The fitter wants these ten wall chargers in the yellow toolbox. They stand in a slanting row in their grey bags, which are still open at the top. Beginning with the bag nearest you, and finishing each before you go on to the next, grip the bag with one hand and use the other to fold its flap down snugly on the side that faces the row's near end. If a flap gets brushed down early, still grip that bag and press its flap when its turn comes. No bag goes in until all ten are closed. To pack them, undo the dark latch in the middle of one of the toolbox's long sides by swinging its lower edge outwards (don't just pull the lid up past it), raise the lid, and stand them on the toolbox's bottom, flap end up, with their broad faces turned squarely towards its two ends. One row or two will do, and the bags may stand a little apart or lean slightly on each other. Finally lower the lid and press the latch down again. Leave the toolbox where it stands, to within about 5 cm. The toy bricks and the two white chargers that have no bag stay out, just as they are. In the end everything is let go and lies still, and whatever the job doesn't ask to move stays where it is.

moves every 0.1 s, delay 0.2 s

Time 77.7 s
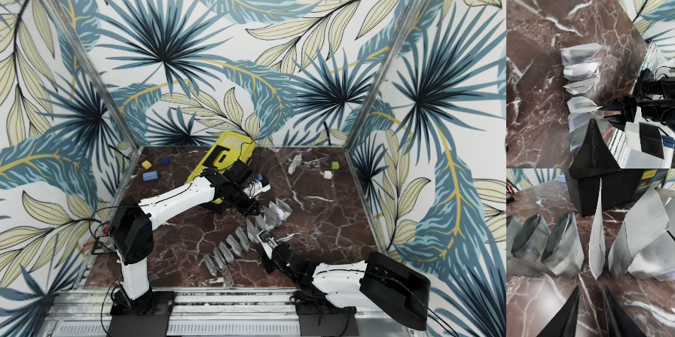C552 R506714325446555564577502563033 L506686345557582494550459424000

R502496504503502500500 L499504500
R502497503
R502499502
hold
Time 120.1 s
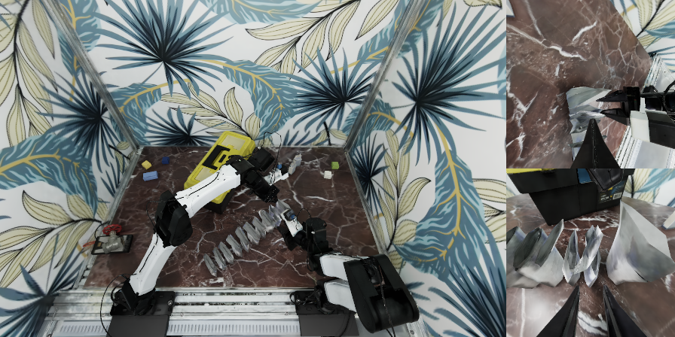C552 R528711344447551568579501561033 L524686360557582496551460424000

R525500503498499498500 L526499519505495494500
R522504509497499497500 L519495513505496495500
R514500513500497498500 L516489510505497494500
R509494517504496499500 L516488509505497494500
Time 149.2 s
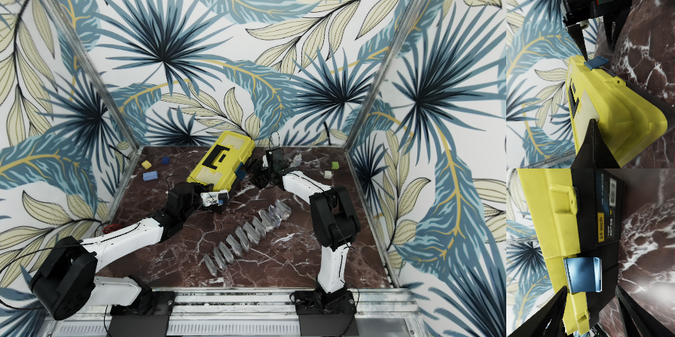C552 R491688393431559543551581471067 L461678371538538585515588454000

R498496503 L499510497497500502500
R499497502 L499510497497500502500
R500498502 L499510497497500502500
R499498502 L499510497496501502500
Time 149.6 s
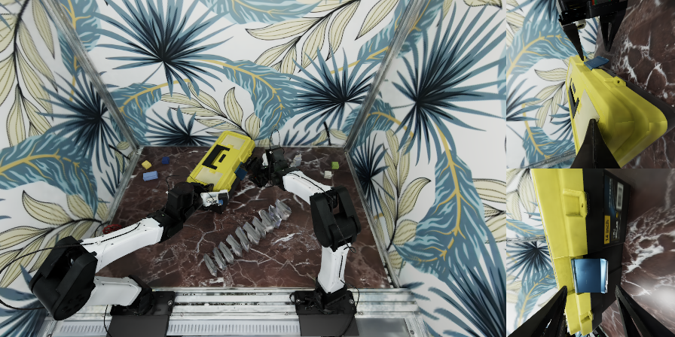C552 R491686394431557545550582473067 L461678371538538585515588454000

R499498501 L499510497496501502500
R500498502 L499510497497501502500
R500499502 L499510497497501502500
L499510497497501502500
L499510497497500502500
R501502500 L500510496497501502500
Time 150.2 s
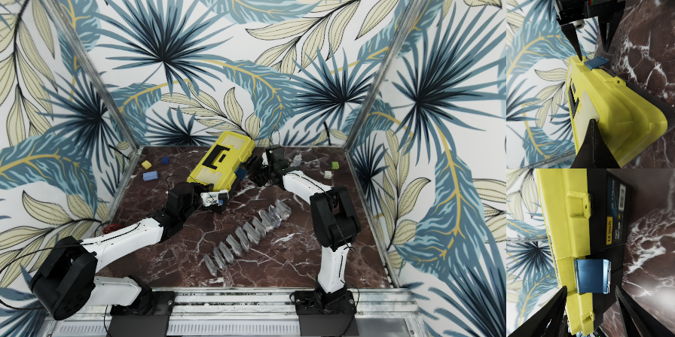C552 R491685395430556545550583474067 L461678371538538585515588454000

R501502500 L499510497497501502500
R501502500 L499510497497500502500
L499510497497500502500
R503503501499501506520 L499510497497500502500
R506505502498502512520 L499510497496501502500
R505509501501501517511 L499510497496501502500
R503512498504500520500 L499510497497501502500
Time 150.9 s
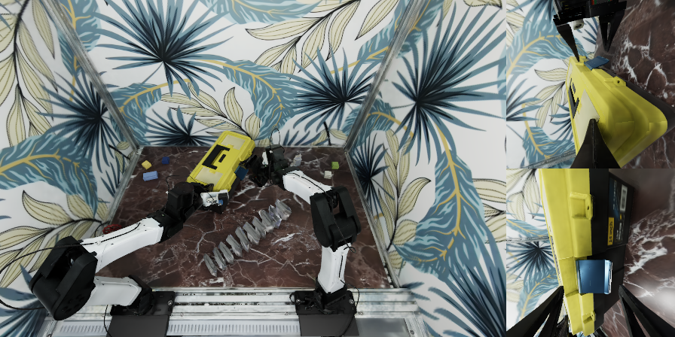C552 R491685395430554546548584475081 L461678371538538585515588454000

R495508498508499522500 L499510497497500502500
R489505500511498524500 L499510497497501502500
R486504503512498523500 L499510497497500502500
R486504503511498522500 L499510497497500502500
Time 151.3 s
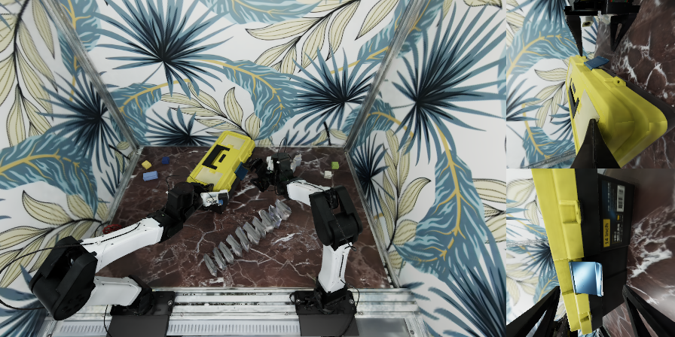C552 R493688395423540550533592478087 L461678371538538585515588454000

R485499503509498517500 L499510497497500502500
R484496503506498513500 L499510497497501502500
R484495501503498508500 L499510497496501502500
R482496500501498505500 L499510497496501502500
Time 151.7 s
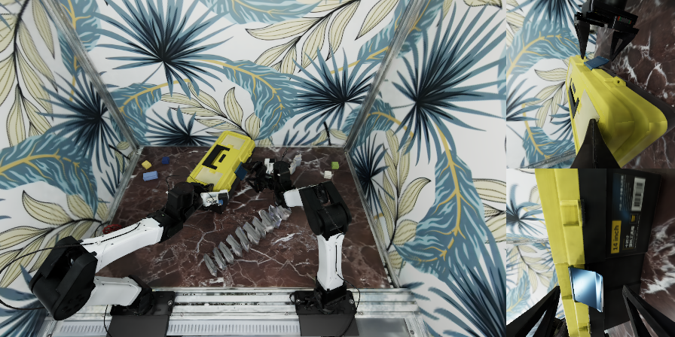C552 R490690398418520553517598488087 L461678371538538585515588454000

R486496499500498503500 L499510497497500502500
R492498498 L499510497497501502500
R497499497497499501500 L499510497497500502500
R500496496497500501500 L499510497497500502500
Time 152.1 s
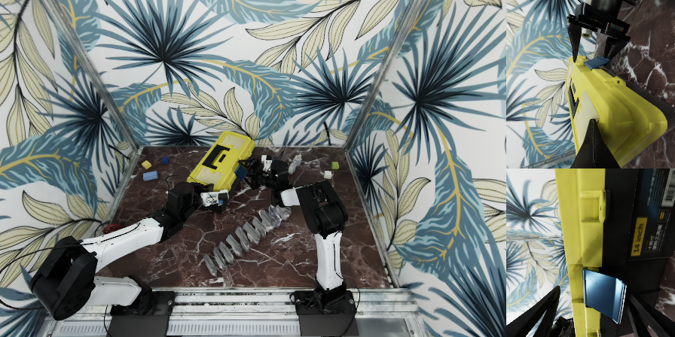C552 R487685399416514553512599493087 L461678371538538585515588454000

R501490495497500501500 L499505498498500501500
R503483494 L500500500500500500500
R505480494 L499490496
R506480494 L497481492
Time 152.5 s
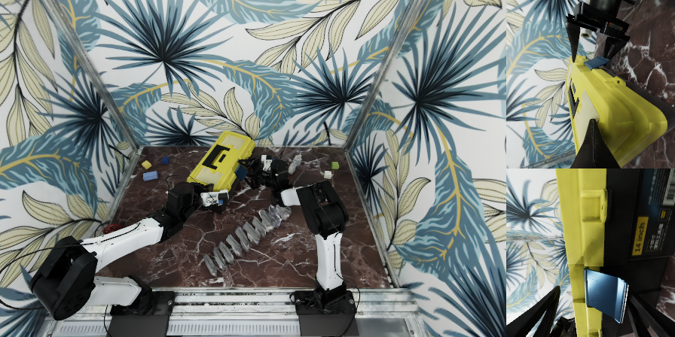C552 R487684399416514553512599492087 L461678371538538585515588454000

R505478494 L492473481499500500520
R503477494 L489465471501500499520
R501477494502498503500 L489463469502500498515
R501478495502498503500 L486471467507501495538
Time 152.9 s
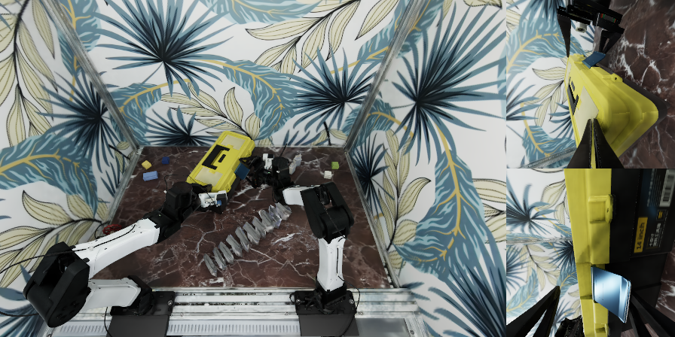C552 R488681398417517553513598488087 L459676368536542583513586451012

R502480495502498503500 L483464470516500489537
R501482495501498502500 L487456479522499486519
R499479495501498502500 L493449494529499481518
R498477496501498502500 L496447507533499477518
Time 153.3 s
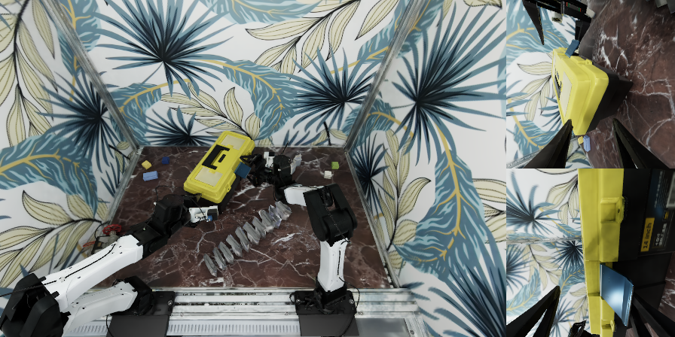C552 R489678398417517554513599489087 L451682353534551579508582444056

R496470498501498502500 L496448514537499475521
R494465499 L498439519541499472513
R495469499501498502500 L505424520540501475514
R497474498503499503500 L510415519537502478507
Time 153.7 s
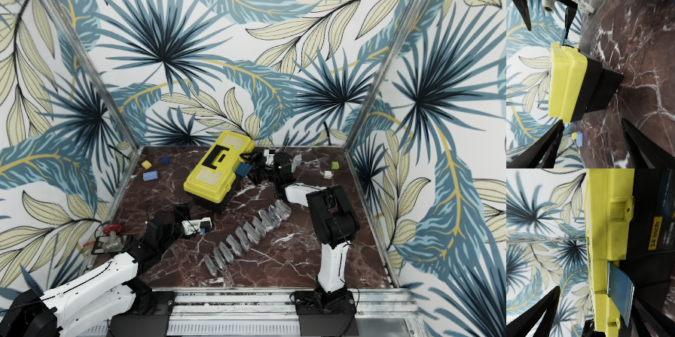C552 R489674398417517553513598489087 L446691350535543583515585449082

R497480497503499503500 L510413516533502481500
R498485497502499503500 L509418513530502483500
R498485497502499503500 L506427510526501486500
R494474498502499503500 L505433513527501485500
